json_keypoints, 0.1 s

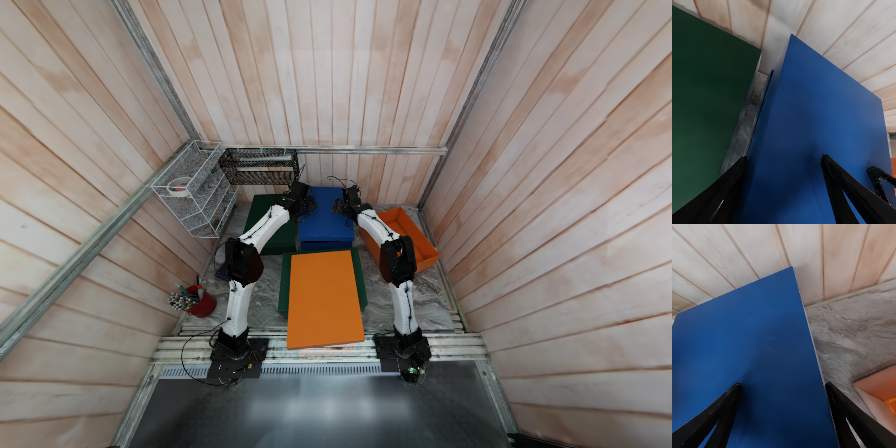R 570 -97 167, 73 19 -66, -10 -92 -38, 87. L 562 86 185, 69 -10 -72, 25 -90 36, 74. Camera -118 -50 874, 64 -1 -77, -1 -100 0
{"right": {"points": [482.9, -120.1, 245.4, 575.8, -48.0, 186.8, 564.9, -146.3, 146.2]}, "left": {"points": [479.5, 97.5, 270.7, 574.0, 43.4, 201.6, 550.8, 128.2, 167.8]}}

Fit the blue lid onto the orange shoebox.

{"right": {"points": [475.3, -113.3, 270.9, 564.4, -32.3, 218.4, 561.2, -129.0, 172.7]}, "left": {"points": [473.6, 75.4, 281.4, 562.9, 11.0, 214.7, 545.9, 94.5, 176.6]}}
